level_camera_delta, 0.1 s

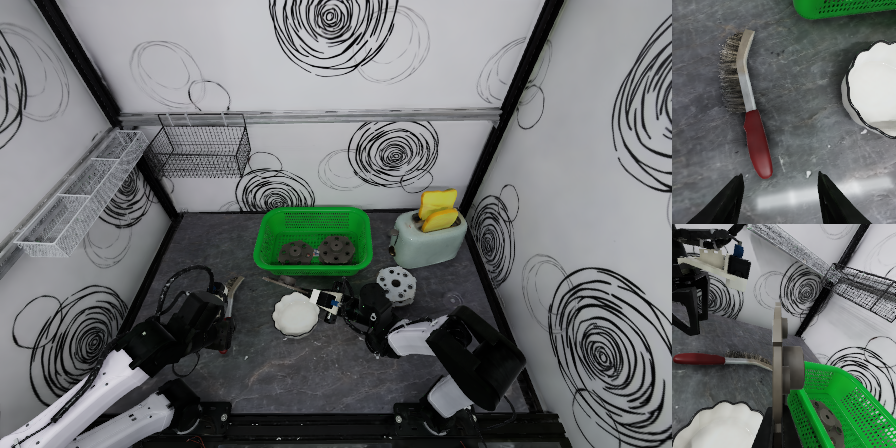R -81 691 393, -93 1 36, 32 -45 84, 6. L -299 749 329, 7 84 54, 99 1 -15, 56. Camera 882, -1 74 67, 100 1 0

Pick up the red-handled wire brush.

R505506499445499521494 L470550498504469497500
